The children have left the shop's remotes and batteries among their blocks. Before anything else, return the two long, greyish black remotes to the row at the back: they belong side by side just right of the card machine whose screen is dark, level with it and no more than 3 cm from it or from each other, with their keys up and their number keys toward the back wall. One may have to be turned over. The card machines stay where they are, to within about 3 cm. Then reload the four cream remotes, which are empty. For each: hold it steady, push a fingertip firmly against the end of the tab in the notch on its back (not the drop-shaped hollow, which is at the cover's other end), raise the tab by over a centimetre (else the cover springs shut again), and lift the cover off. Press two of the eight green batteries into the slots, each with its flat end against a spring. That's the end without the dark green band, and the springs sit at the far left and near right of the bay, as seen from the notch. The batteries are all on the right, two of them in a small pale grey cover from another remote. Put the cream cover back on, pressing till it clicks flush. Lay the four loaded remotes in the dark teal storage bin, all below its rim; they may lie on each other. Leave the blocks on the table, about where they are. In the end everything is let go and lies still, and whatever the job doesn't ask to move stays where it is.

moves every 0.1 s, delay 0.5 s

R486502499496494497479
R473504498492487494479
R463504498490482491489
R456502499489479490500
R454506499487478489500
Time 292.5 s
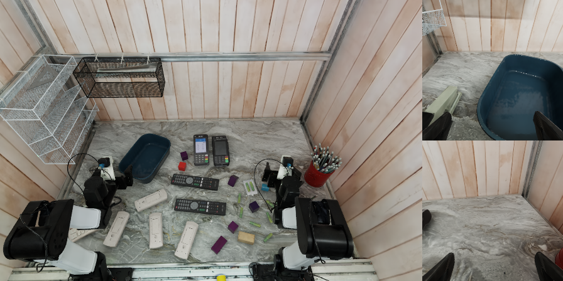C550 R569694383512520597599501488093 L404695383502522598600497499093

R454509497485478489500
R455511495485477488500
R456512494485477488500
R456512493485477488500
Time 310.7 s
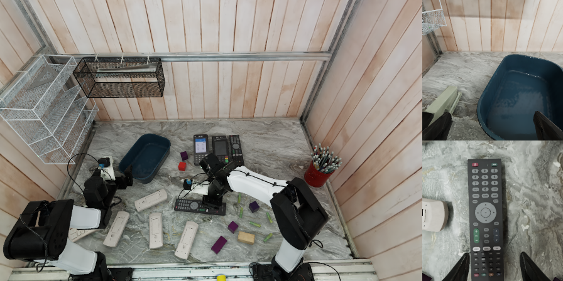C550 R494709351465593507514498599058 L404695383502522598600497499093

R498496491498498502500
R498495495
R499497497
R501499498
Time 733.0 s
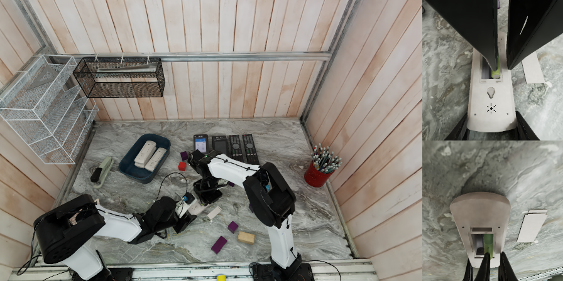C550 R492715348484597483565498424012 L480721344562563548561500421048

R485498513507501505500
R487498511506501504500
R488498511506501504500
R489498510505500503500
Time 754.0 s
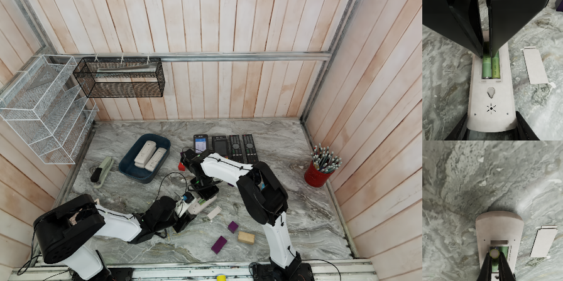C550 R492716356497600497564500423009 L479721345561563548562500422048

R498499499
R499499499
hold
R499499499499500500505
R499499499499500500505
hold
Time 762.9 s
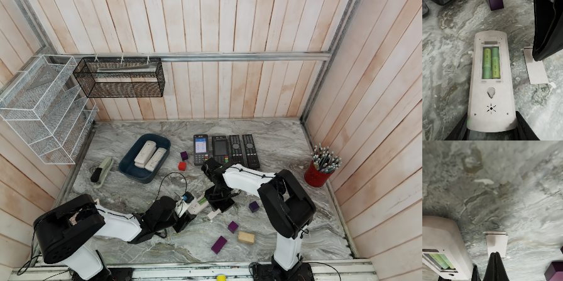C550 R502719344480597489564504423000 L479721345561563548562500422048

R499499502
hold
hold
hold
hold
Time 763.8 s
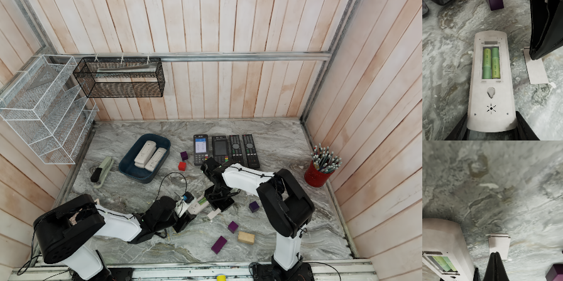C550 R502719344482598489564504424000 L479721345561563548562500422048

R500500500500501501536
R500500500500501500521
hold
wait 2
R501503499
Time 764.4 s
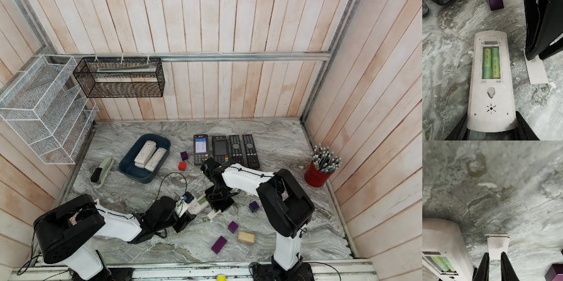C550 R502719344482598489565504424024 L479721345561563548562500422048

R501506498499500499500
R502509497498500498500
R502512496497500497500
R502513495497499497500
R502511496497499497500
R501507497
R501506498
R501506498
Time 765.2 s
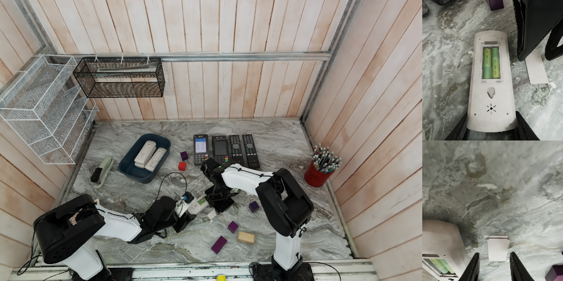C550 R503720344482598488565503424035 L479721345561563548562500422048

R501506498
R501506498
R501506498
R501506498
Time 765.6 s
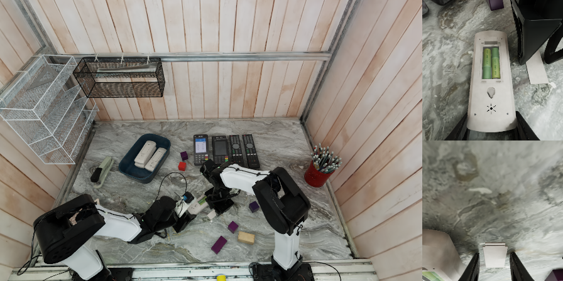C550 R503722343484598486565500424035 L479721345561563548562500422048

R501505498
R501505498
R501505498
R501505498
R501505498
R501505498
R501505498500500499495
R501505498500500499495
R502505497499500499492
R502505497499500499492
R502505498499500499492
R503505498499500499492
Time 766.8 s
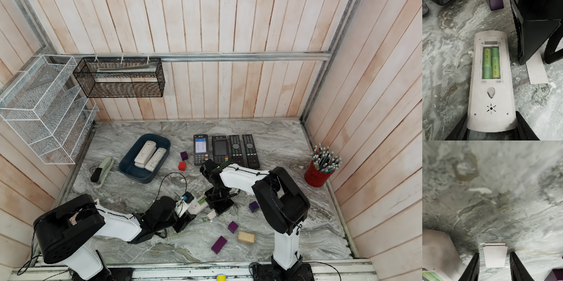C550 R503722343484598486565500424034 L479721345561563548562500422048

R503505498499500499493
R503505498499500499495
R503505498499500499506
R503484498
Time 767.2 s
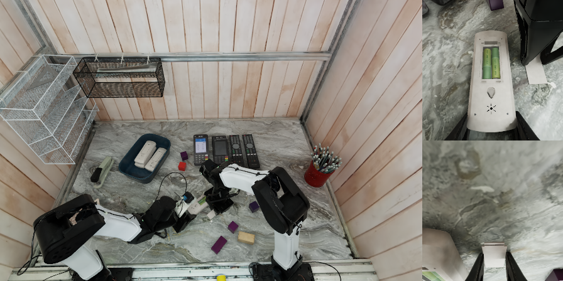C550 R502722343484598486565500424025 L479721345561563548562500422048

R503463498
R501458500
R498459503
R493469508503501502500
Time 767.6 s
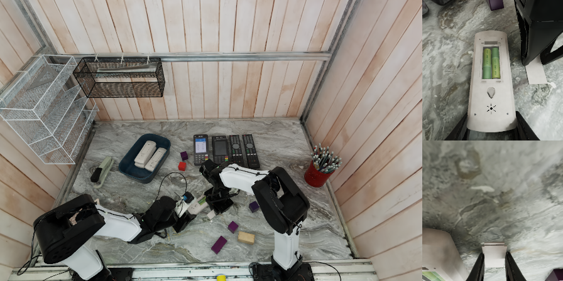C550 R502722343484598486565500424024 L479721345561563548562500422048

R489475514504501503500
R483480521505501504500
R482486523504502504500
R484491519503502503500
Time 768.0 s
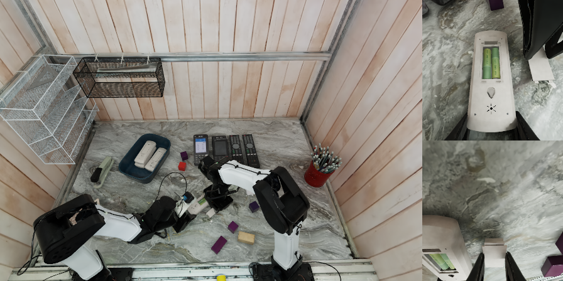C550 R502717344486598484565497424024 L479721345561563548562500422048

R487492515503502503500
R488490514503502503500
R489489513503501503500
R491490512503501503500
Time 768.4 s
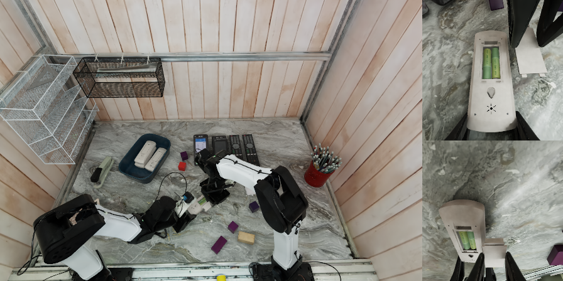C550 R498711349483598488566502425024 L479721345561563548562500422048

R493492509502501503500
R495495506501501502500
R496497505500501501500
R496498504
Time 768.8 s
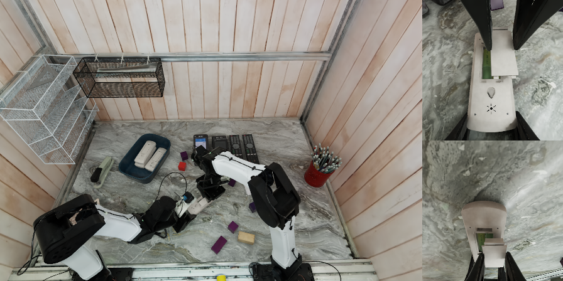C550 R494712353482598489565503424024 L479721345561563548562500422048

R497495504
R497492504
R497491504
R497491504
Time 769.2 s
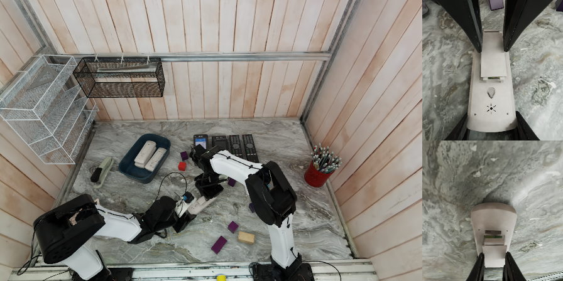C550 R493713354483598489565503424024 L479721345561563548562500422048

R497491504
R497491504
R497491504
R498492503
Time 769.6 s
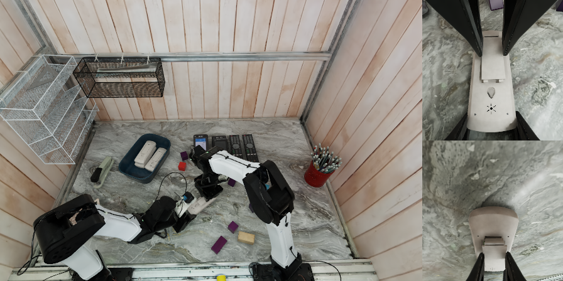C550 R493715355483598488565502424024 L479721345561563548562500422048

R499493502
R499494501
R499494501
R500495501
R500496500
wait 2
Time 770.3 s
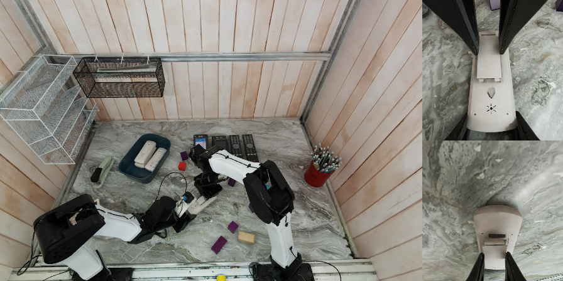C550 R492714355483598489565503424024 L479721345561563548562500422048

hold
hold
hold
R502508497497501498500
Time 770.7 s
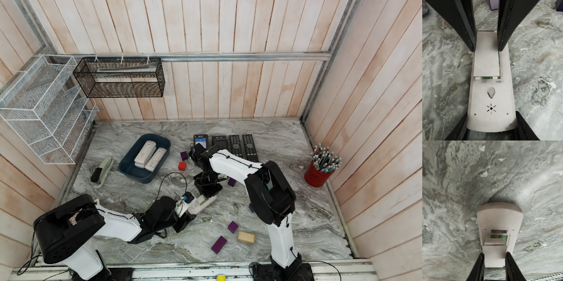C550 R492713356482598490565504424024 L479721345561563548562500422048

R503513494494501498500
R503515493494501497500
R504518493494500496500
R505521492494500495500
R507523493494500495500
R507522493494500495500
R505517494496500496500
R503512495497500498500
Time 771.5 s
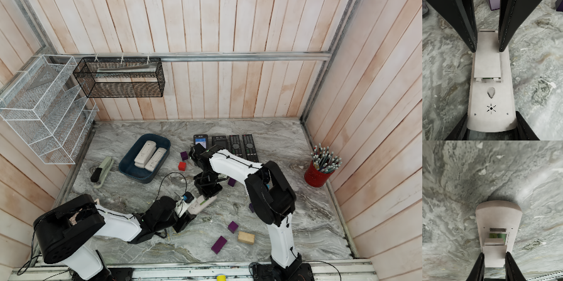C550 R492713355481598489564504423024 L479721345561563548562500422048

R503511495497500498500
R503512496497500498500
R503512495497500498500
R503512495497500498500
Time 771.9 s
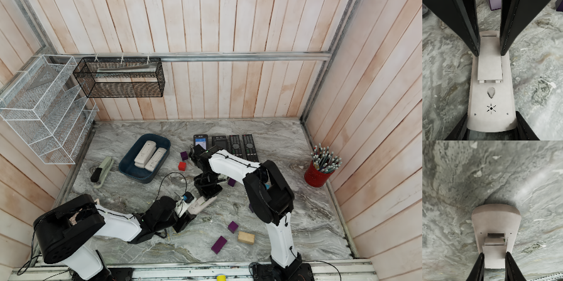C550 R492714355482598487564502423024 L479721345561563548562500422048

R503512495497500498500
R503512495497500498500
R503511496497500498500
R502509497
R502508498
R502507497
R503505497
R503504497
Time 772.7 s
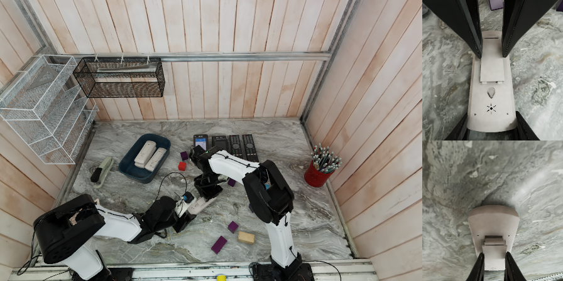C550 R492715354483598487564501423024 L479721345561563548562500422048

R502504497
R502504497
R502503497
R502503497
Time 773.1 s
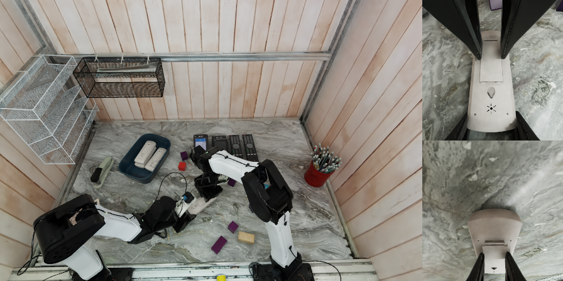C550 R492716355482597486564500423024 L479721345561563548562500422048

R502503497
R502503497
R502503497
R502503497
R502503497
R502503497499500499514
R502503497499500499508
R503504497
R504503497
R503503497
R503504497
R503503497
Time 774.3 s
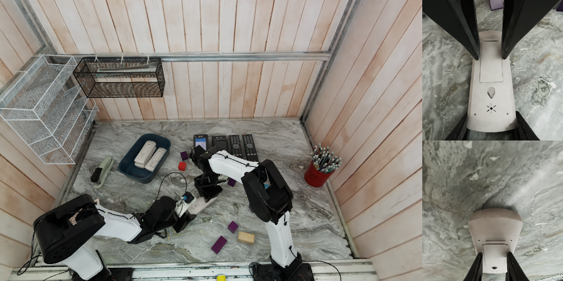C550 R492716355482597486564501423031 L479721345561563548562500422048

R502489499
R501475500501500499500
R508475496
R513475496503500500500
R510488500505500502500
R505498504506499503500
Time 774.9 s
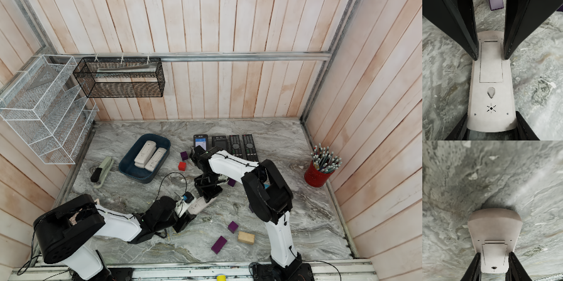C550 R492716355482597485564500423032 L479721345561563548562500422048

R501502508506499503500
R501506508505499502500
R504511505504499499500
R507516503502499497500
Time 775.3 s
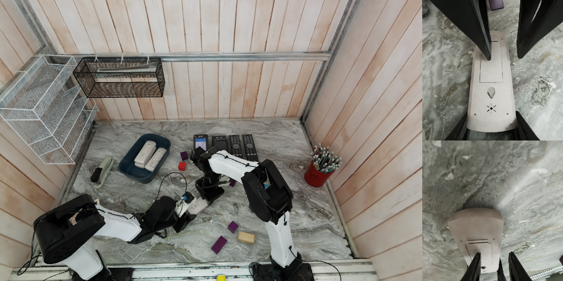C550 R495716351486597480563493423032 L479721345561563548562500422048

R507517503502499496500
R508517503501499496500
R505503505502499497500
R503488507504499499500
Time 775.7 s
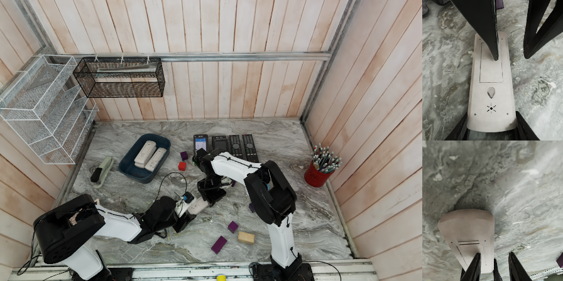C550 R496716350484597481563495423032 L479721345561563548562500422048

R501476508505499500500
R504472508505499500500
R505469509506499501500
R517469509507499503500
R529467508508499504500
R525468508508499504500
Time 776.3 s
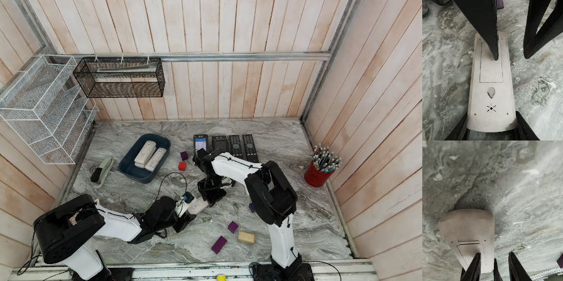C550 R496716350484597481563495423032 L479721345561563548562500422048

R528469505508498504500
R531472504508496504500
R539474501507496503500
R531474504508497503500
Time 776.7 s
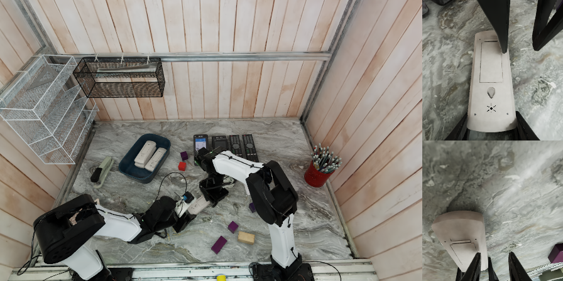C550 R500714349487597479563492423032 L479721345561563548562500422048

R531474505509496503500
R533475503508495503500
R538475501508495503500
R532476503508496502500
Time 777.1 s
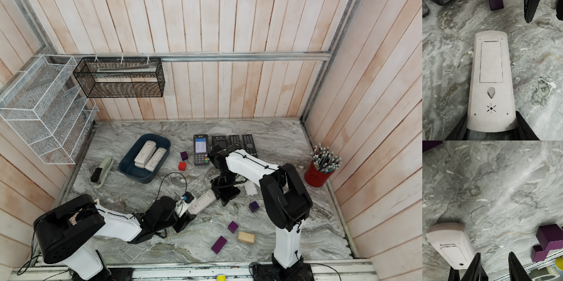C550 R511710348486597479562492422032 L479721345561563548562500422048

R527477502508496502500 L500494500
R523479502508495502500 L500490500
R522480502508495502500 L500486500
R520480503508496501500 L502484501
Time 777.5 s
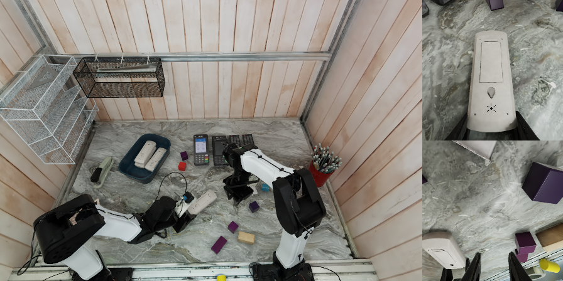C550 R522707347485597479561493421032 L479721345561563548562500422048

R516481503508496501500 L504482503
R513482503508496501500 L506481505502500497500
R512483504508497501500 L508480506503500496500
R511483505508497501500 L508479507503500496500
